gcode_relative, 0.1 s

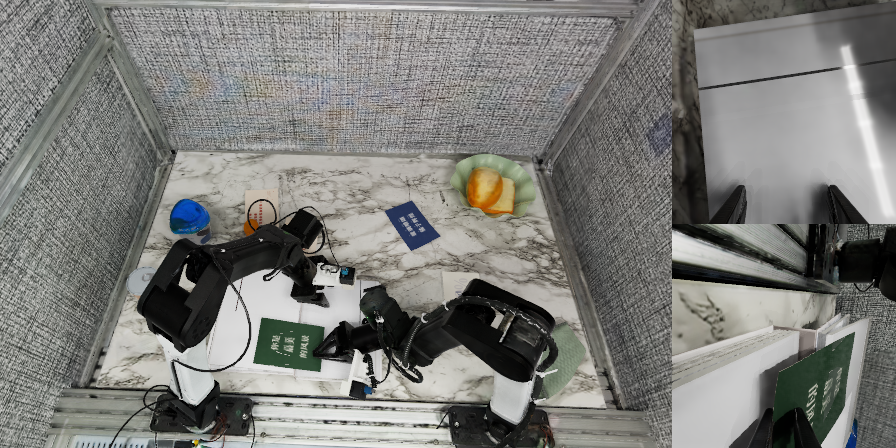R 129 68 39, -18 89 -43, -2 43 90, 12. L 270 61 38, -9 -49 -87, -99 16 1, 49. Camera -132 24 933, 56 2 -83, 4 -100 0

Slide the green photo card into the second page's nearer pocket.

T1 G91 G1 X0.0 Y0.5 Z0.0 A0.0 B0.0 C0.0 S13.0
T2 G91 G1 X0.0 Y0.0 Z0.0 A0.0 B0.0 C0.0 S50.4
